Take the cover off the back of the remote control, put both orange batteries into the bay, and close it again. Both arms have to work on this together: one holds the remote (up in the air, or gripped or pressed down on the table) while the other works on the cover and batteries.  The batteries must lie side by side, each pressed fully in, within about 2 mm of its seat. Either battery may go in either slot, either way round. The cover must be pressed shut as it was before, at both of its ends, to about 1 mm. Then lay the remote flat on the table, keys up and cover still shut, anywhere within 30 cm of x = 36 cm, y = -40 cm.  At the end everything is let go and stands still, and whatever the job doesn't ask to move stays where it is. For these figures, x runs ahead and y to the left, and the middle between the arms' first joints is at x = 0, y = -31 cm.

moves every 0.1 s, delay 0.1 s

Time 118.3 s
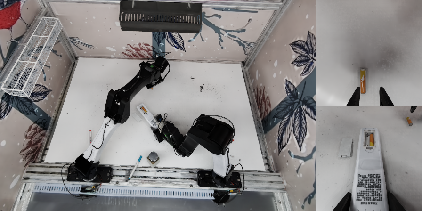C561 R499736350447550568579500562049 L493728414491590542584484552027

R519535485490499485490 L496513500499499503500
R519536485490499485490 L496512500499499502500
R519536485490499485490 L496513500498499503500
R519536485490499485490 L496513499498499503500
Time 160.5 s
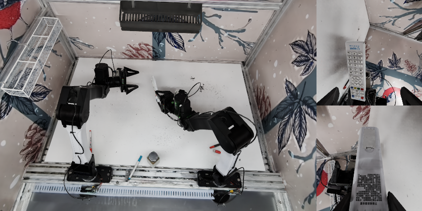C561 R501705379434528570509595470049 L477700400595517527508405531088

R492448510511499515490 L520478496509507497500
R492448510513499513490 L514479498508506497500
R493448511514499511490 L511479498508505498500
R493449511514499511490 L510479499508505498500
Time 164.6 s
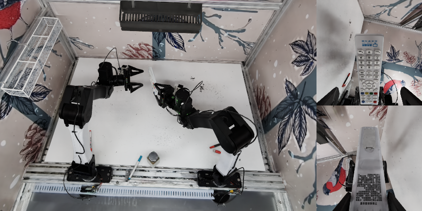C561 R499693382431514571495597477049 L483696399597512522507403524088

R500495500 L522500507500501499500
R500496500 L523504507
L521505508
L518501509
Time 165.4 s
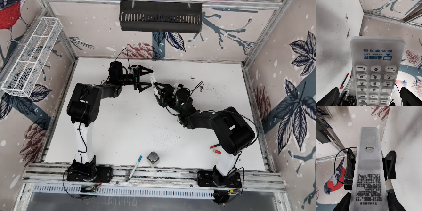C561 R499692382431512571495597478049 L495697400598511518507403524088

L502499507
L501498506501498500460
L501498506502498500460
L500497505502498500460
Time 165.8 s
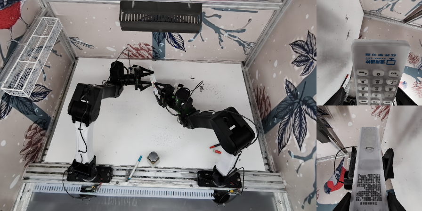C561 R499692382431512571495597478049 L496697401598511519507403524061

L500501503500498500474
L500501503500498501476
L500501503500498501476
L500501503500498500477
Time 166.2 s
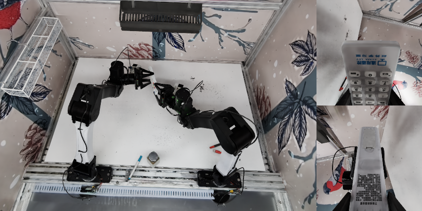C561 R499692382431513571495597478049 L496696401598511519506403523049

L500501503
L500501503
L500501503
L500502503
L500502503
L500502503
L500502503
L500502503
L500502503
L500502502
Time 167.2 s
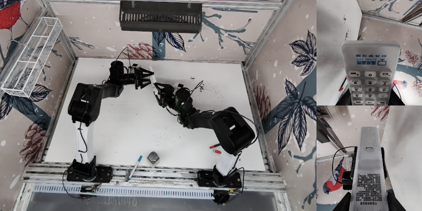C561 R499692382431513571496598478049 L496696401598510519506403522049

L500502502
L500502502
L500502502
L500502502
L500502502
L500502502
L500501502
L500501502
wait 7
R500499500500500501540
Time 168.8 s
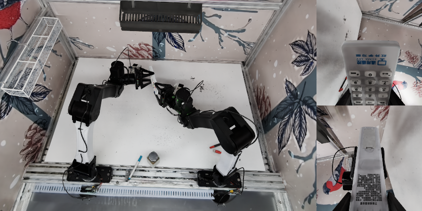C561 R499692382431513571496598478049 L497696401598510519506403522049

R500499500500500501540
R500501500500499500530
R501514498497499496500 L500494495502504500490
R501514498497499496500 L501494494503504500490
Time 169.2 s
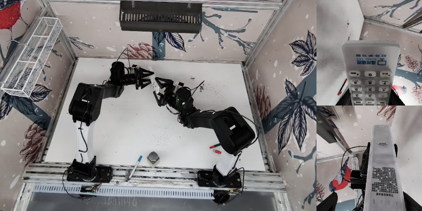C561 R499688383431507572491598481088 L496698403596512523506404526049

R500515497497499495500 L502494494503504500490
R500515497497499495500 L502493493504504500490
R506514492497499495500 L501493493504504500490
R512513486497499495500 L501493494504504500490
R526512473497499495500 L495493492504504500490
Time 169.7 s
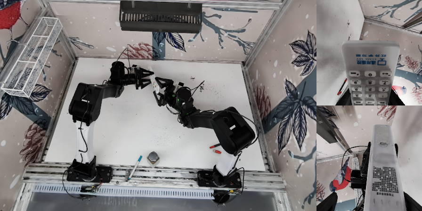C561 R499688383431507572490598481088 L497698403597513523506404527049

R538511461497499495500 L489492491504504500490
R546511457497499495500 L481499499503499506490
R547512457497500495500 L475506506503494513490
R535527464493499492500 L485522510501491529490
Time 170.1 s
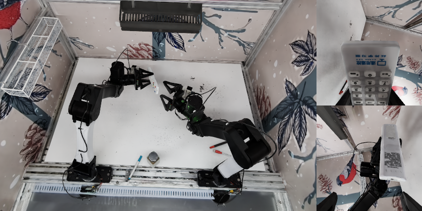C561 R510680372431500573486598487089 L494701404596516524509404528049

R525543471489498489500 L497530511501490543490
R512551483486497488500 L496527498502497555490
R506557490484498487500 L491530479499505561490
R501559494484498487500 L475530457494514564490
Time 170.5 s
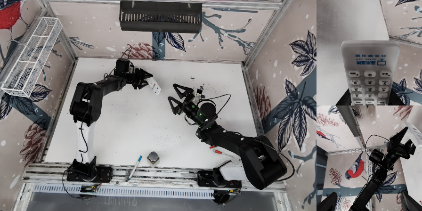C561 R517674364431493572483598493089 L493713409578552534543415531049

R501559495484499487500 L460525445491520564490
R501558495484499487500 L449513436488527561490
R501558495484499487500 L443503432485531558490
R501558495484499487500 L448505437484529548490
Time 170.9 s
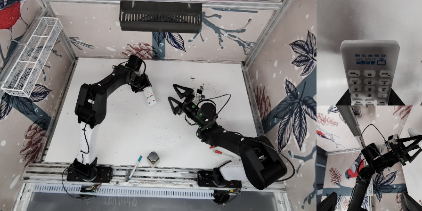C561 R517674364431493572483598493089 L486719398538590522588458520049

R501558495484499487500 L454511444484526539490
R501558495484499487500 L468524457486518525490
R501553496485499488500 L480531471490511515490
R500542498488499490500 L488534479491506507490
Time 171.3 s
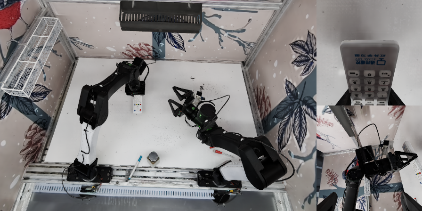C561 R518679363431499572487598488089 L475721387506599510600493501049

R500530499491499492500 L493533484492504504490
R500523499493500494500 L497525488494503502490
R501521500493500495500 L498519489494502501490
R501520500493500495500 L498516488494501500490
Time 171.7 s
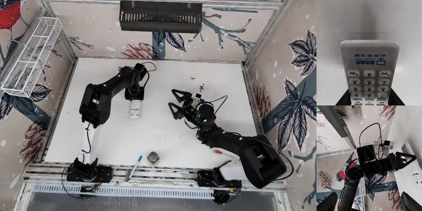C561 R518683363430504572490598485089 L472730385500600505600500498049

R501520500493500495500 L498516487493501500490
R501520500493500495500 L498517485492501501490
R501519500494500495500 L498517484492501501490
R501519500494500495500 L498515484492500501490
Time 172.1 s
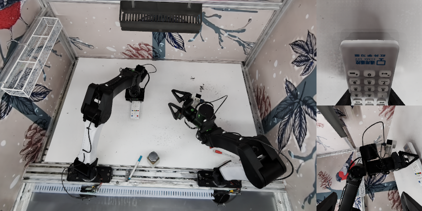C561 R518684363430505571490598484089 L472734384499600503600501498049

R501517500495500496500 L498511486493500500490
R501515500495500496500 L498509486494500500490
R501515500495500496500 L498508486494500500490
R501514500495500497500 L498508486494500500490
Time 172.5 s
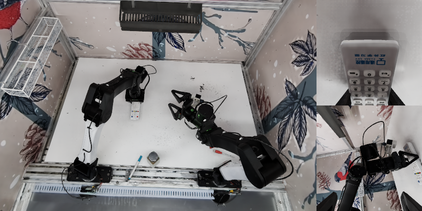C561 R518685363430506571491598483089 L472735384499600502600501498049

R501513500496500497500 L498508486494500500490
R501513500496500497500 L498509486494500500490
R501513500496500497500 L498508486494500500490
R501513500496501497500 L498508486494500500490
R501513500496501497500 L498508486494500500490
R501513500496501497500 L498509486494500500490
R501513500496500497500 L498508486494500500490
R501513500496500497500 L498508487494500500490
R501512500496500497500 L498508487494500500490
R501511500496501497500 L498508487494500500490
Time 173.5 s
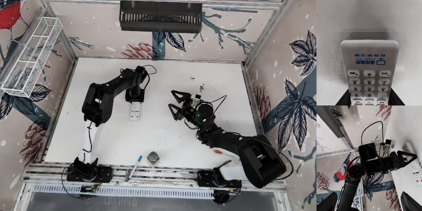C561 R517686362430507571492598482089 L472735384499600502600501498049

R501510500496501498500 L499508487494500500490
R501509500497501498500 L499508488495500500490
R501508500497500498500 L499508488495500500490
R501509500497500498500 L499508488495500500490
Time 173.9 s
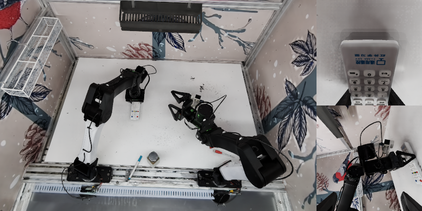C561 R518687362430509571493598481089 L472735384499600502600501498049

R501508500497500498500 L498508488494500500490
R501508500497500498500 L498508487494500500490
R501508500497501498500 L498508488495500500490
R501508500497501498500 L498508488495500500490
R501508500498501498500 L498508488495500500490
R501508500 L498508489495500500490
R501508500 L498508489495500500490
R501507500 L498508489495500500490
R500507500 L499504494497500500514
R500507500 L500501500500500500500
R501507500 L500500500500500500516
R501507501 L501498501501500500505
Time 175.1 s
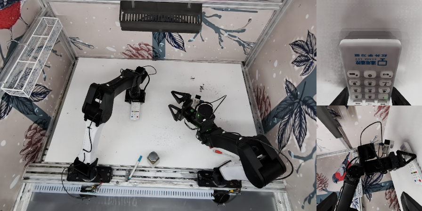C561 R518687362430509571493598481089 L471736384499600501600501497060

R501507500 L501497500
R500506500 L501497500
R500507500 L500497499
R500506500 L500497499
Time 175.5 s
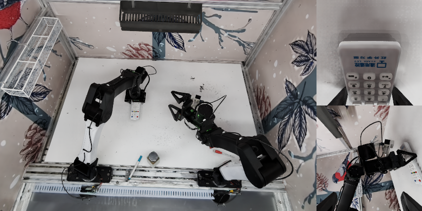C561 R518687362430509571493598481089 L472736384499600502600501498063

R501506501 L501491499
R501507501 L501485499
R501506501 L501472499
R500506500 L501459500
R500506500 L501447502
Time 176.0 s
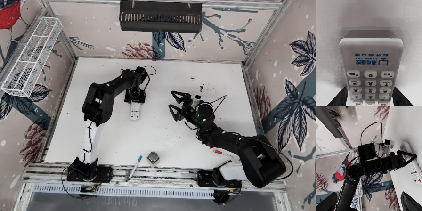C561 R518687362430509571493598481089 L471736383498600501600502497063

R500506500 L501441501
R501506500 L500447497
R501506501 L499453495
R501506501 L498462495
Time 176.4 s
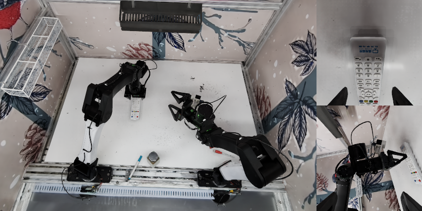C561 R518687362430509571493598481089 L472726385498600500600502497063

R501506500 L499469496
R500506500 L500472498
R500506500 L500473500503500498500
R501506500 L501473501504500498500
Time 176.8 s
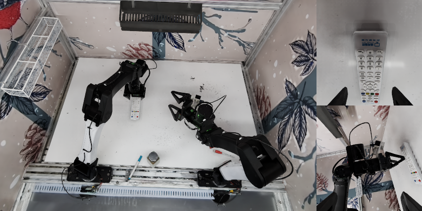C561 R518687362430509571493598481089 L472724384497600498600503497064

R501506501 L501473502504500498500
R501506501 L501475502504500498500
R501506500 L501475502504500498500
R501506500 L501476502504500498500
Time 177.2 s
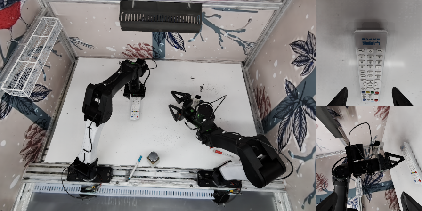C561 R518687362430509571493598481089 L472723383497600498600503497064

R500506500 L501476502504500498500
R500506500 L501476502504500498500
R501506500 L502476502504500498500
R501506501 L501477502504500498500
R501506501 L501482501504500498500
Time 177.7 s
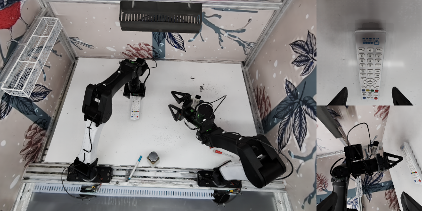C561 R518687362430509571493598481089 L472721384497600499600503497064

R501506500 L501487500503500499500
R500506500 L500490500
R500506500 L500492500
R501506500 L500492500
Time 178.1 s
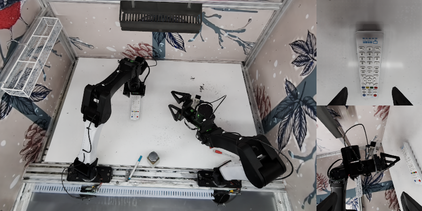C561 R518687362430509571493598481089 L472719384498600500600502497064

R501506501 L500492499
R501506501 L500492500
R501506500 L500492500
R501506500 L500492500
R500506500 L500492500
R500506500 L500492500
R500506500 L500493499
R501506501 L500494499
R501506501 L500498499
R501506501
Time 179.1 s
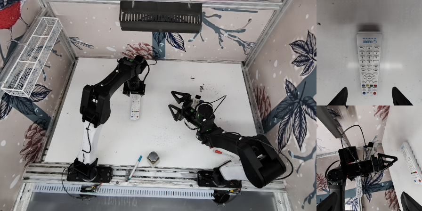C561 R518687362430509571493598481089 L472717384499600502600501497064

R501506500 L500503498
R501506500 L500503498
R501505500 L500503498
R501505500 L500503499
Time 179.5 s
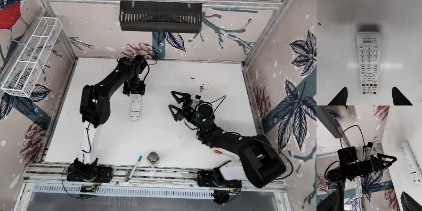C561 R518687362430509571493598480089 L472716384499600503600501497064

R501505501 L500503498
R501505501 L500503499
R500505500 L500503498
R500504500 L500503499
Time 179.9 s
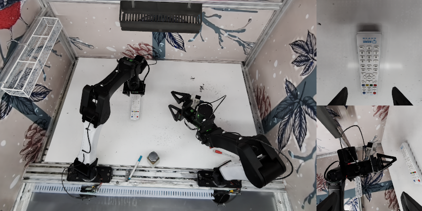C561 R518687362430509571493598480089 L472716384499600503600501497064

R500504500 L500503499
R501504501 L500503499
R501504501 L500503499
R501504501 L500503499
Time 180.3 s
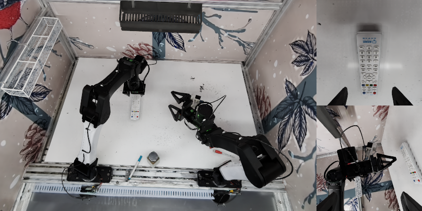C561 R518687362430510571493598480089 L472716384499600503600501497064

done
